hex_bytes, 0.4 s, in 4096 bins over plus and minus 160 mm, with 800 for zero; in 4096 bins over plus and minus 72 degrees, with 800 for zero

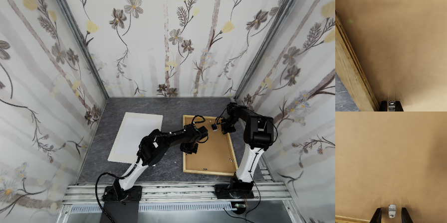R 419 853 522, -3 100 -2, -12 2 99, 18. L 139 857 368, 0 100 -1, 95 0 -31, 8. Camera 880, 1 77 64, 100 -1 0

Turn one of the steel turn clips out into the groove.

7A36B46DB7F1814BCFAE68008007FB800800800FFF
